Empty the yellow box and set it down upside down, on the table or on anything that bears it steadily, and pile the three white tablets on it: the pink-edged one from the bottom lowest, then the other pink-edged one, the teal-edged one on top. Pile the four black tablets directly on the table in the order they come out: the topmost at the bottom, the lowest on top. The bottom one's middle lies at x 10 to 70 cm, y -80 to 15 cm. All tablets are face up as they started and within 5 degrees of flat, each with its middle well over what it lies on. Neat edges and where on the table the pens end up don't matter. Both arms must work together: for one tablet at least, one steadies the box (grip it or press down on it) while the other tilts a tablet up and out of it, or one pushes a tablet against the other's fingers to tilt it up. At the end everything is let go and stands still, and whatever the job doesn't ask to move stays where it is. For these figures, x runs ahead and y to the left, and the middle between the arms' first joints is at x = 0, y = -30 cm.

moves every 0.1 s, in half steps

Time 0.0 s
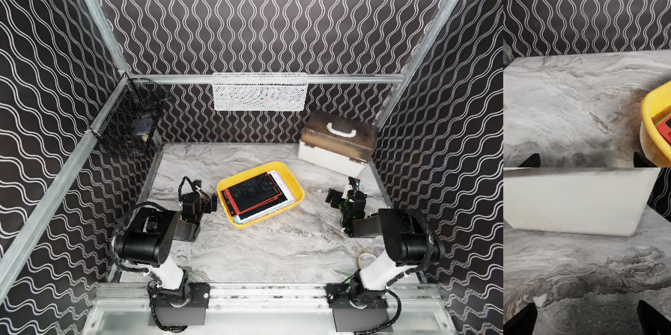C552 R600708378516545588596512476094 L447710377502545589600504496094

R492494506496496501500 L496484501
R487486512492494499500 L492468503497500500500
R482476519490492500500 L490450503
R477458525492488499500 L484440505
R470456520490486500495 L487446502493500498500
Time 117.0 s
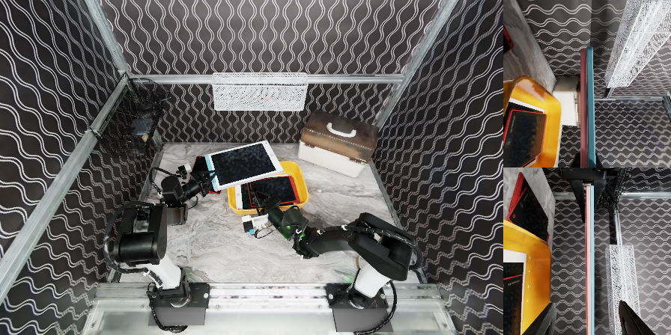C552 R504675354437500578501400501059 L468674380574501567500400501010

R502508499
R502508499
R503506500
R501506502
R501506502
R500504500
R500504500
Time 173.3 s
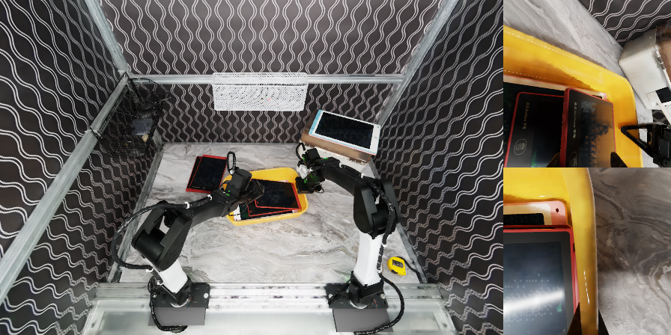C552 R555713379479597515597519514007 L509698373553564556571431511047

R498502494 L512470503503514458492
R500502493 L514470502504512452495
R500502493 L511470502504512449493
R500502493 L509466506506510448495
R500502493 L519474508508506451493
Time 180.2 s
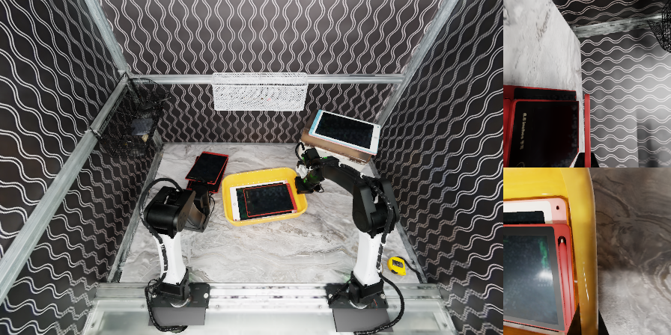C552 R554713379478597513597520514007 L441704393476519595505402520005

R503502498 L484484505507490500496
R504502499 L484486505506490498496
R504502499 L486488505504492499496
R503502498 L490492503503494500496
R503502498 L493496500
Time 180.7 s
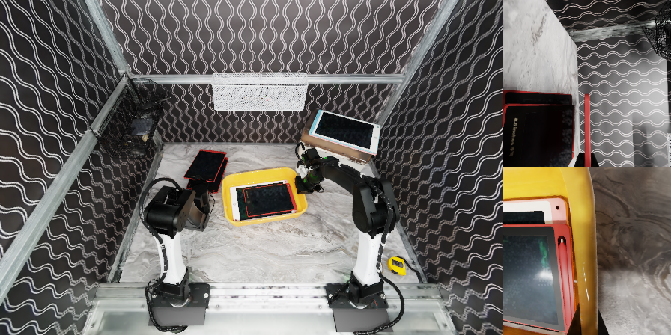C552 R554713379478597513597520514007 L440702394472516595504402518005

R504502499 L497500500
R503502498
R503502498
R504502499
R504502499
R503502498 L499520498496498501496
R504502499 L496540495491494502496
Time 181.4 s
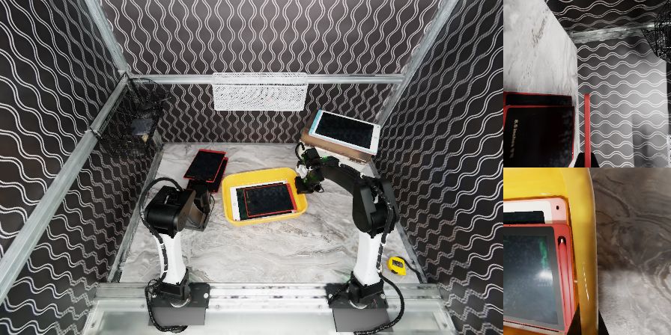C552 R554713379478597513597520514007 L440703394471516594504402518005

R504502499 L496548495491494502496
R503502498 L495546496493496500496
R504502499 L497524500490498500516
R504502499 L500508500484500502516
R504502499 L500514497471500505526
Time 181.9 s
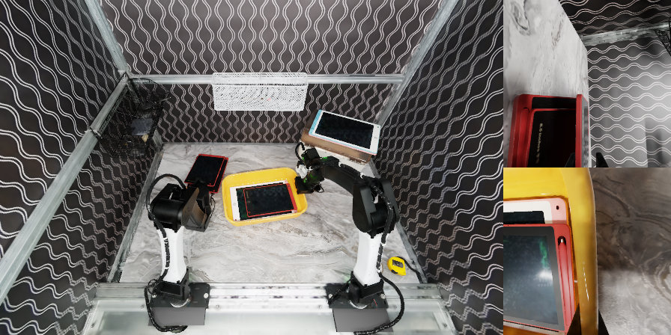C552 R554713379478597513597520514007 L439709394469521593504403524023

R504502499 L500516493462500506514
R503502498 L499524488455500507514
R504502499 L498538481449500509507
R504502499 L497552470444500509500
R504502499 L494556459442500509500
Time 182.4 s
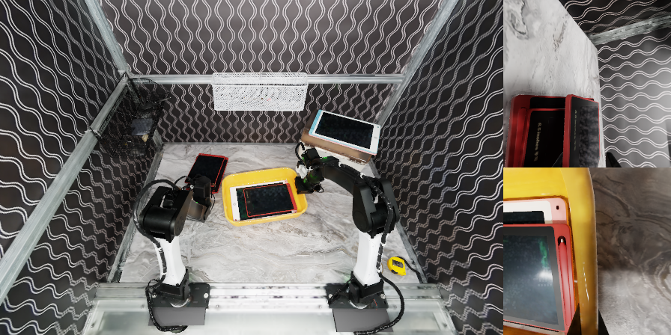C552 R554713379478597513597520514007 L439709395468537587507409541039

R504502499 L490550440446500508506
R504502499 L489540426450500507506
R504502499 L488524411459502506508
R504502499 L485518401464502505505
R504502499 L488500404469502506500
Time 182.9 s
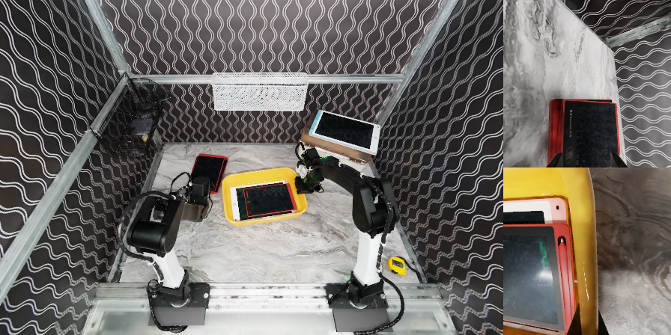C552 R554713379478597513597520514007 L437709385466550580509417556049

R504502499 L493482418474502505500
R504502499 L496452425477502503500
R504502499 L496436422477502503500
R504502499 L496466435475500504500
R504502499 L497500452475500504500
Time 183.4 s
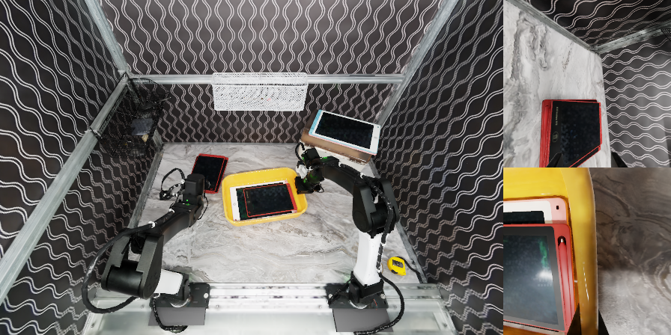C552 R554713379478597513597520514007 L437691378467549581508417555049

R504502499 L497538462472500506500
R504502499 L493548465472500506500
R504502499 L494538469476500505500
R504502499 L495534474481500504500
R504502499 L496528478484500505500
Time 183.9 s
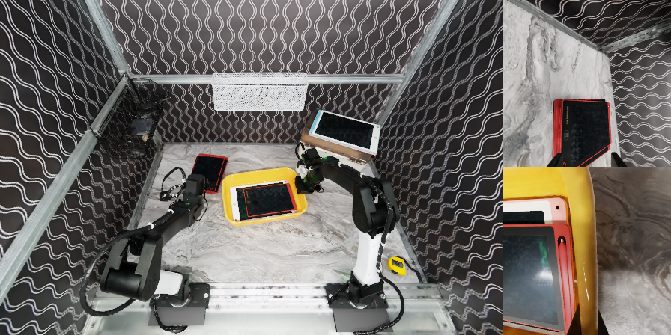C552 R554713379478597512597520514007 L437694375467555577510421561049

R504502499 L497520482488500504500
R504502499 L498516487491500502500
R504502499 L497510492
R504502499 L496504495
R504502499 L499502498
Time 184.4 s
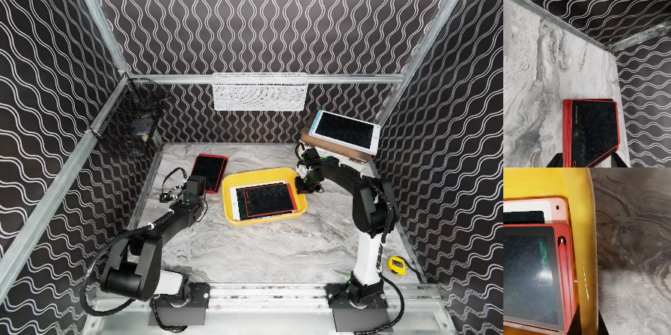C552 R554713379478597512597520514007 L437696373466558574511424565049

R504502499
R504502499
R504502499 L526496505491516504511
R504502499 L556492511479534506511
R504502499 L580484512472550509515
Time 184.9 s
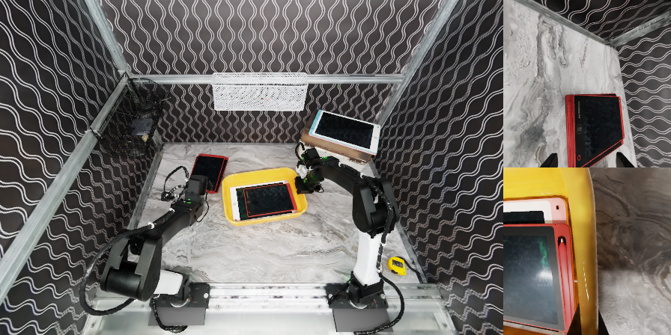C552 R554713379478597512597520514007 L440696373470562573516428568061

R504502499 L594476514469560509510
R504502499 L597482502466566508515
R504502499 L596490490462568509510
R504502499 L598494484460570510513
R504502499 L600494480460572510508
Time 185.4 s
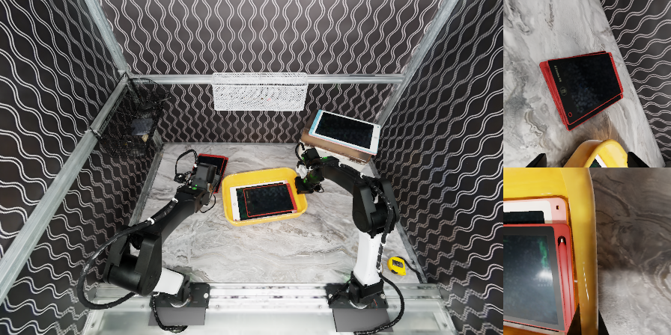C552 R554713379478597512597520514007 L457691375493574567545442568083

R504502499 L604498481458574511510
R504502499 L606504480458576511506
R504502499 L611516484456580511506
R504502499 L614524484456582511500
R504502499 L618536486454584509500
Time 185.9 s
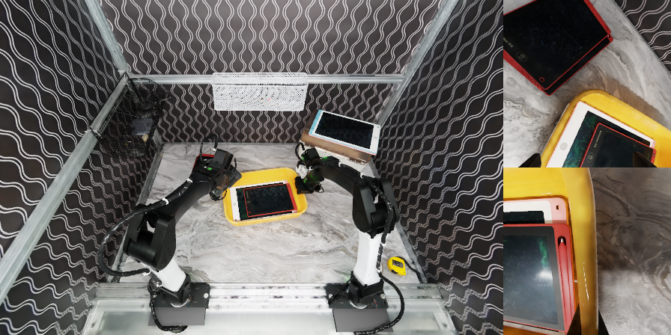C552 R554713379478597512597520514007 L478692376513588546576462552092

R504502499 L618544483456584508500
R504502499 L615552476456584505500
R504502499 L611556468455582504500
R504502499 L576536468467560500500
R504502499 L540516470478538497500
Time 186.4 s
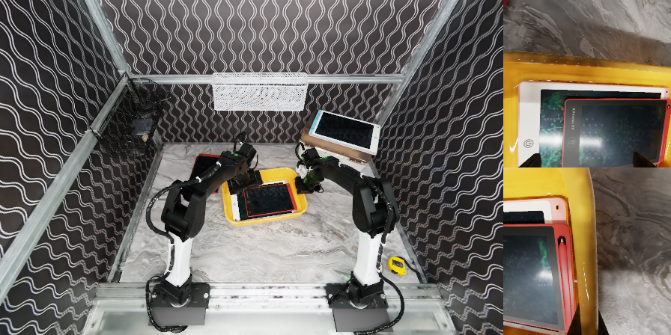C552 R554713379478597512597520514007 L499703376522596517595475520092

R504502499 L511498472488520497500
R504502499 L505490484492510496500
R504502499 L507488492496506495500
R504502499 L508486497498504494500
R504502499 L507488500499504496500
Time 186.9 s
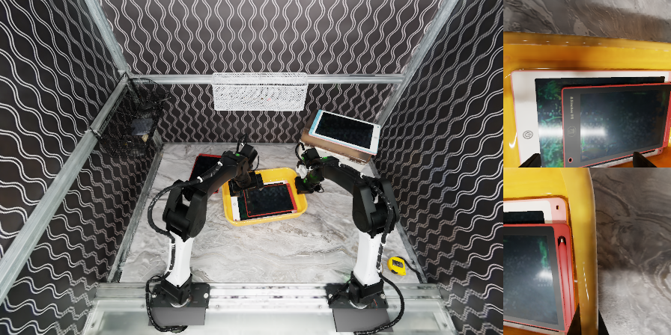C552 R554713379478597512597520514007 L499703373523597511596475516092

R504502499 L504492499
R504502499 L501496502
R504502499
R504502499
R504502499
R504502499
R503504498 L498530501
R500508497 L500560500
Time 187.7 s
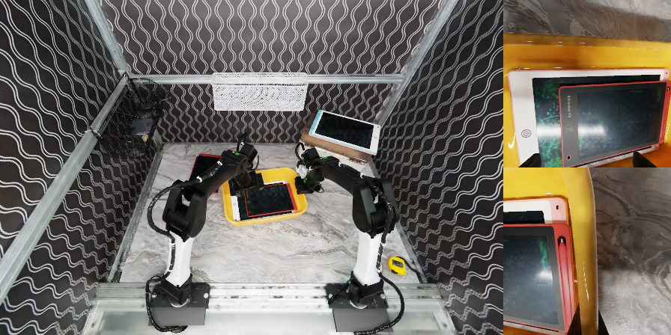C552 R554713379478597512597520514007 L500703373524596511595474515092

R500510497 L499570498
R500510497 L499580498
R502508496 L502580503
R502508496 L502574503
R500508497 L501568502
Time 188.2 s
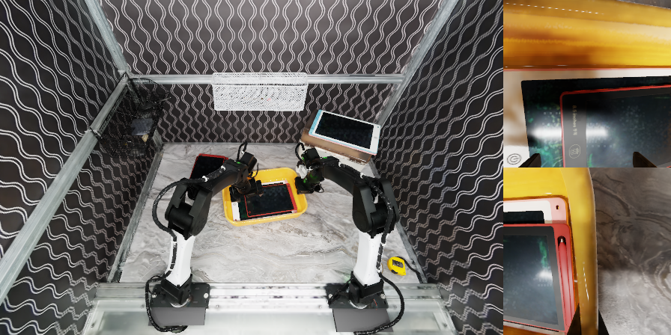C552 R554713379478597512597520514007 L499715373524597510596475515092

R500508497 L502550503
R500508497 L504540502
R502510496 L506528501
R502508496 L509524498
R500508497 L523520500
R500508497 L535516503
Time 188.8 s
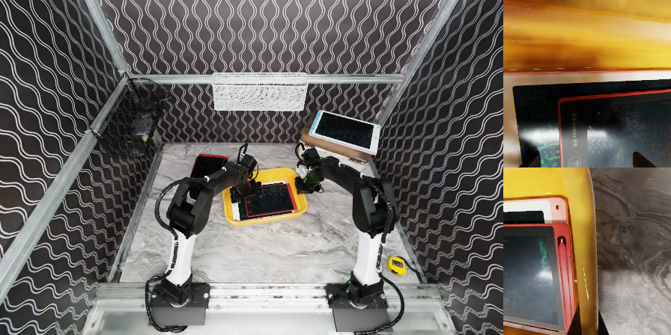C552 R554713379478597512597520514007 L500717374524596511595474515092

R500508497 L532516506
R500508497 L534516502
R500508497 L529516498
R500508497 L530516500
R499508496 L526516498497496502500
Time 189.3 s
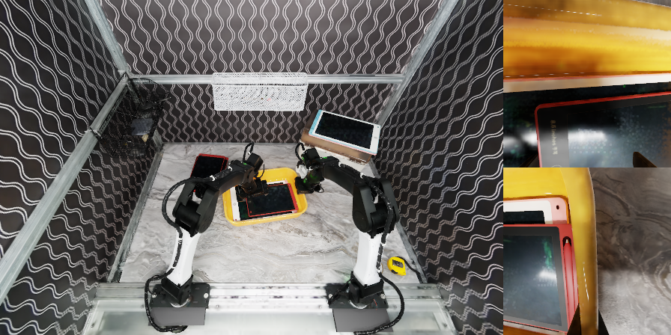C552 R554713379478597512597520514007 L506717376525596512595473514092

R496508495 L525516496
R496508495 L523516497
R494508495 L523514497
R491508494 L523514497
R491508494 L521514494
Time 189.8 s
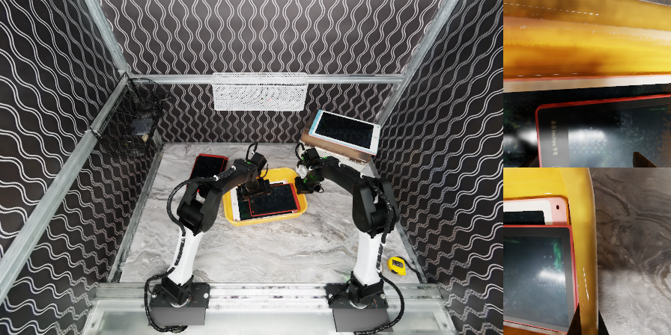C552 R554713379478597512597520514007 L508717376523597511596475515093

R491508494 L519512496
R491508494 L519512496
R491508494 L519512496
R491508494 L519512496
R491508494 L519512496
R491508494 L519512496
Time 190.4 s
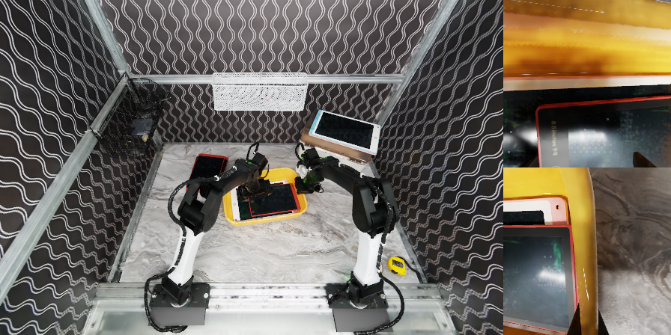C552 R554713379478597512597520514007 L508717376522597511596477516093

R491508494 L518510497
R491508494 L516510495
R491508494 L512510496
R491508494 L512510496
R489508496 L512510496
R491508494 L510510497
R491508494 L510510497
R489508496 L512510496
R491508494 L512510496
R491508494 L510510497
R491508494 L512510496
R489508496 L512510496
R489508496 L518502497498504494500
R489508496 L523494497498506491500
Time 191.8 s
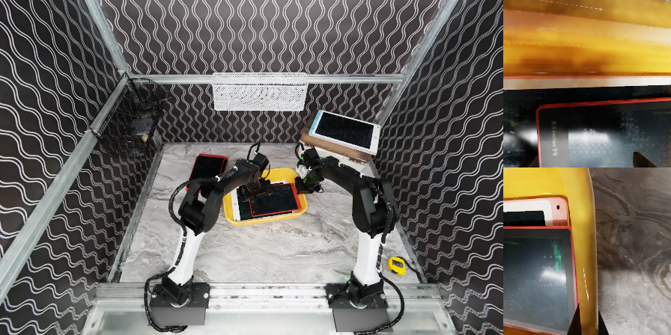C552 R554713379479597512597520514007 L509718376521597512596477517093

R491508494 L522484493497508490500
R489508496 L524472489498510487500
R489508496 L524466485500516487500
R489508496 L524458482500520487500
R489508496 L524450489508522487495
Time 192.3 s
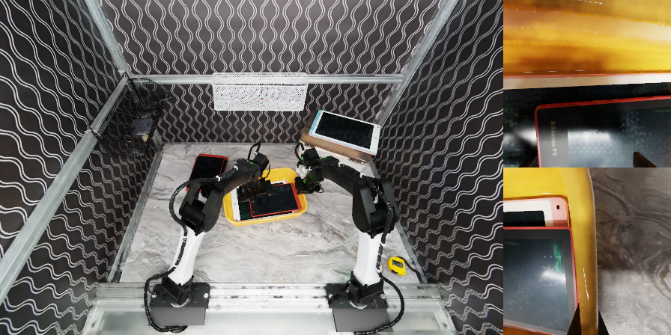C552 R554713379479597512597519514007 L509718375521597510596477514092

R489508496 L524442495513524488495
R489508496 L521440501529520488492
R489508496 L523436507543520487494
R489508496 L524432509556518488493
R489508496 L525428516560516490495
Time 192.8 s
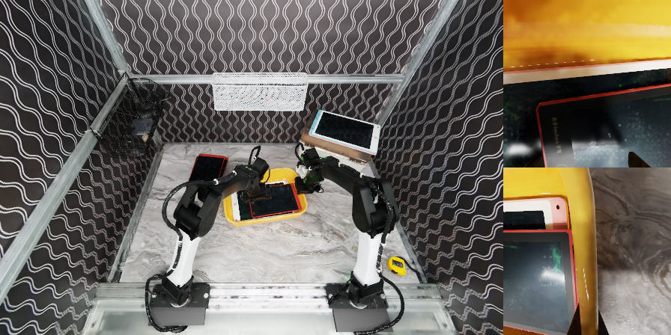C552 R555713378479597512597519514007 L508718372520596519598478505082

R489508496 L525422523566508485492
R489508496 L526416531571500481493
R489508496 L523416527571496478491
R489508496 L522416526570494477494
R489508496 L521414527553488470491
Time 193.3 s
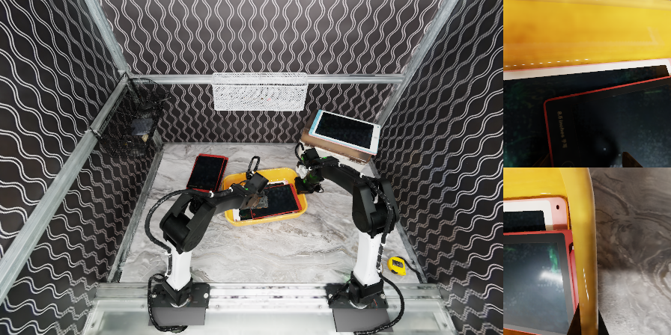C552 R555713378479597512597519514007 L506718370520587545598478499070

R489508496 L519412528536482465494
R489508496 L521408534527478459491
R489508496 L520406533523480457494
R489508496 L520408530517484452494
R489508496 L522408526514488449500
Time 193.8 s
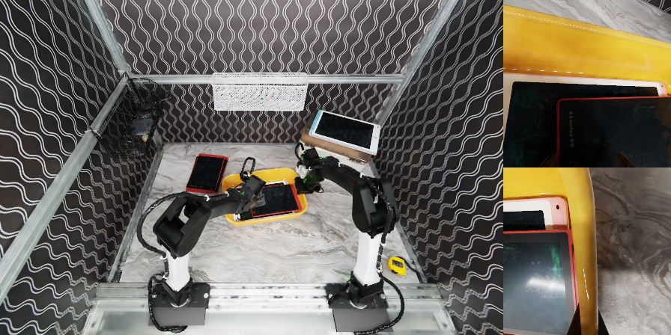C552 R555713378479597512597519514007 L505714372523581554594467511060

R489508496 L515414524511490452500
R489508496 L511418522511492454500
R489508496 L512424519512496463500
R489508496 L513430518514498472500
R489508496 L515432516516500478500
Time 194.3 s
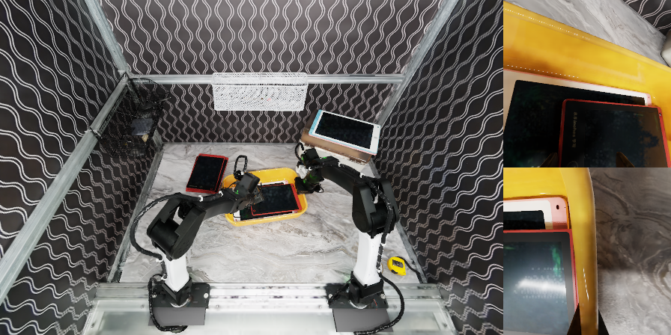C552 R555713378479597512597519514007 L505711373530579554587455517059

R489508496 L515434516516502481500
R489508496 L515434516517502482500
R489508496 L515434516517504482500
R489508496 L514440515515504484500
R489508496 L513454510512504486500
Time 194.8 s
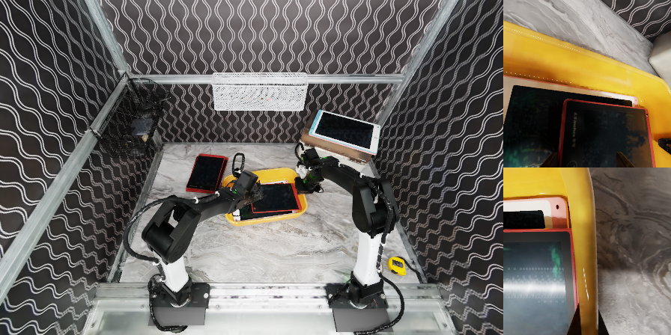C552 R555713378479597512597519513007 L505705374534575557585449516059

R489508496 L511474512508502491500
R489508496 L509488508506502495500
R488508497 L508496507
R488508497 L509498506
R488508497 L508498504
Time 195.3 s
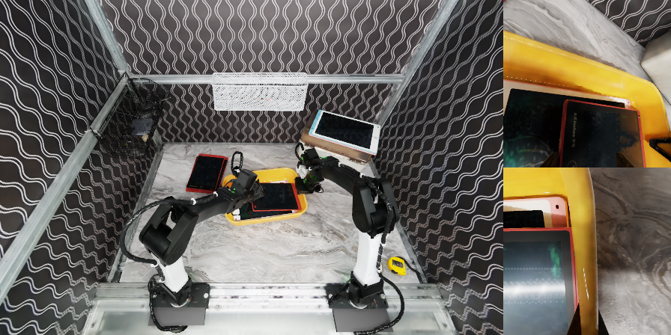C552 R555713378480597512597519513007 L506703375536573558584447515059

R488508497 L508498504
R488508497 L508498504
R488508497 L508498504
R488508497 L508498504
R488508497 L508498504
R488508497 L507498502
R488508497 L507498502
R488508497 L507498502
R488508497 L514484505504504479492
R488508497 L521470504504508459492
R485508496 L521464501505510446490
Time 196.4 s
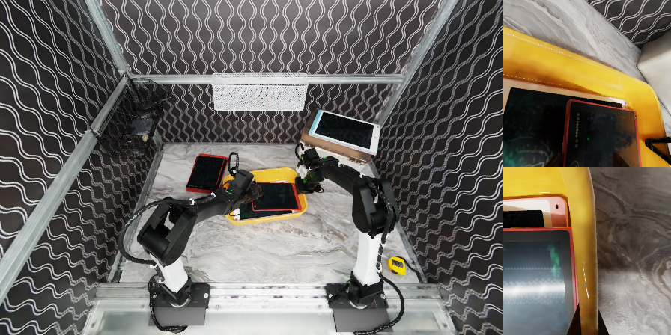C552 R555713378480597512598518512007 L505703375543569559579440514051

R485508496 L522456499507510442494
R485508496 L515462496505512446492
R485508496 L495482494497510457495
R485508496 L472512499490502470493
R486508498 L457534500484498479495
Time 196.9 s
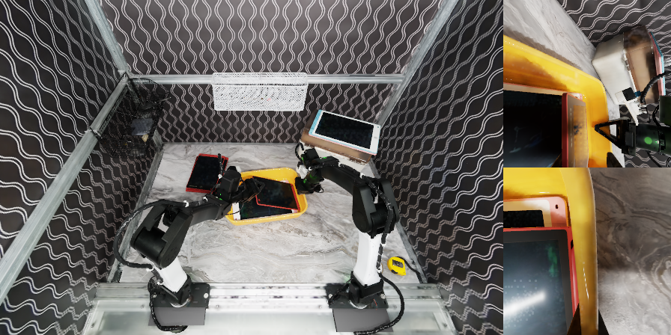C552 R555713378480597512598518512007 L511693374571544555552415501039

R486508498 L460540500484494492500
R485508496 L464546502484490502500
R485508496 L472548503484488509500
R486508498 L470554503484486512500
R485508496 L467560503484486515500
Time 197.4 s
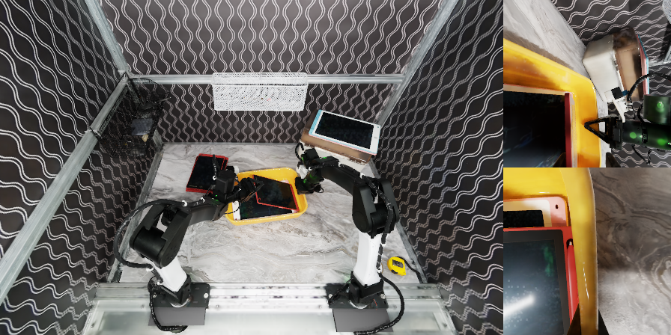C552 R555713378480597512598518512007 L510691374576537553545411499038

R485508496 L465562504482486516500
R486508498 L468560504482486516500
R486508498 L472552503485488514500
R485508496 L480540500488492511500
R486508498 L486526498492494509500
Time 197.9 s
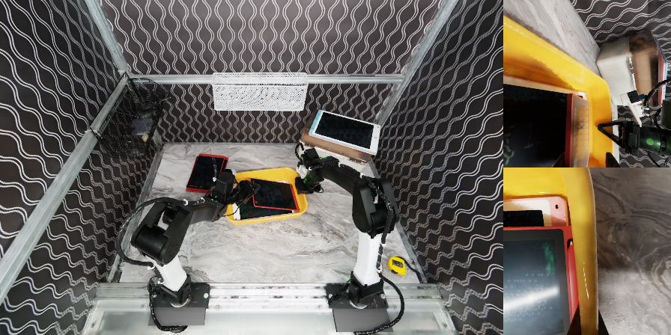C552 R555713378480597512598518512007 L507697374571545554549413507038

R486508498 L493512500495498504500
R486508498
R485508496
R486508498 L503496500
R485508496 L503496500
R485508496 L503496500
R486508498 L503496500
R485508496 L503496500
R485508496 L503496500
R486508498 L503496500
R486508498 L503496500
R486508498 L518486507507502482494
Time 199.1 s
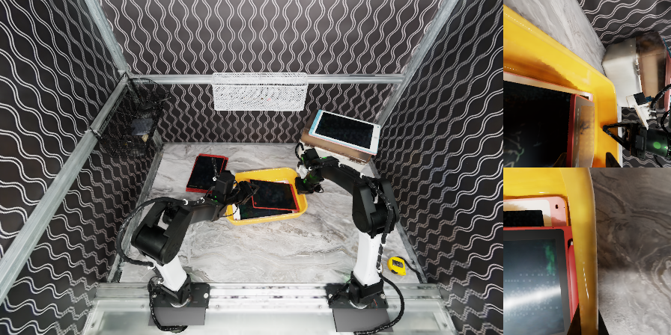C552 R555713378480597512598518512007 L506699374570547554550414509037

R486508498 L533474510509504466494
R485508496 L538486507507504470492
R485508496 L534496499501504479495
R485508496 L525498496500502487485
R486508498 L516500495501502492487
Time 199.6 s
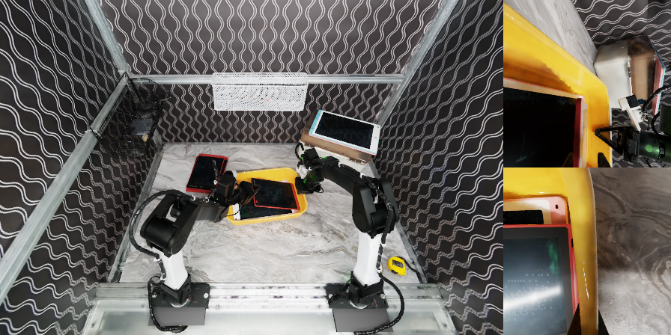C552 R555713378480597512598518512007 L509700377574538555541409507020

R486508498 L510504493500502493477
R486508498 L506510491499502496483
R486508498 L504508489
R486508498 L503506490
R486508498 L503506490
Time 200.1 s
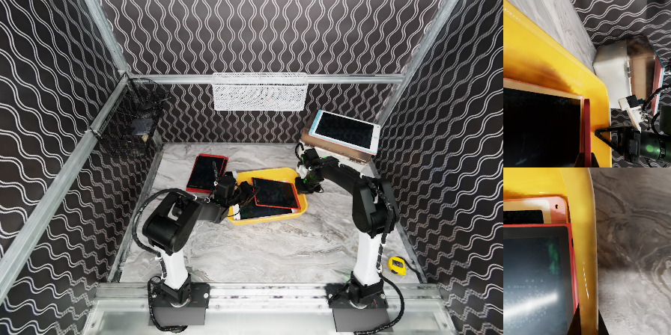C552 R555713378480597512598518512007 L510700377574537556540409507005

R485508496 L504504489
R486508498 L506504488
R486508498 L506504488
R485508496 L506504488
R486508498 L506504491
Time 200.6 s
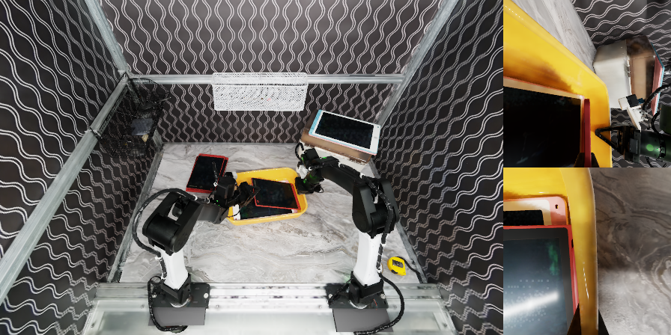C552 R555713378480597512598518512007 L509701376575536556540409506005

R486508498 L505502494
R486508498 L504502495
R485508496 L504502495
R486508498 L504502495
R486508498 L505502496
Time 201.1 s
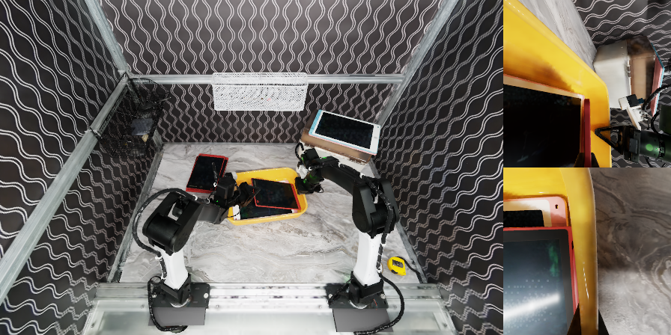C552 R555713378480597512598518512007 L509701376575536556539408507005

R486508498 L505502496
R485508496 L505500496
R486508498 L505500496
R486508498 L503500498
R486508498 L503500498
R486508498 L503502498
R485508496 L477496493499502496496
R486508498 L450490487501502492496
R486508498 L421464482503502475496
R486508498 L400432488508498464496
